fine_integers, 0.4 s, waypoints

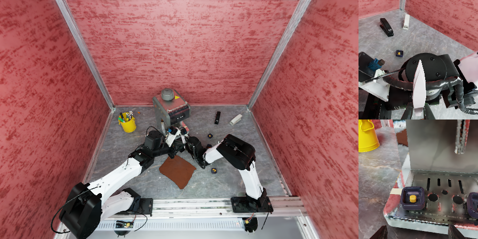R 379 72 60, 75 59 -31, 62 -79 0, 56. L 249 53 206, 43 -82 -38, -81 -54 24, 8. Camera -139 79 870, 64 -2 -77, -2 -100 1
37865,7232,5951,-21523,-7478,-15565,5606,24892,5311,20589,19714,-8649,11329,844

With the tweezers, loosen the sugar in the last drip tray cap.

37654,7696,6928,-21256,-7569,-15708,5684,24884,5316,20570,19726,-8651,11305,0
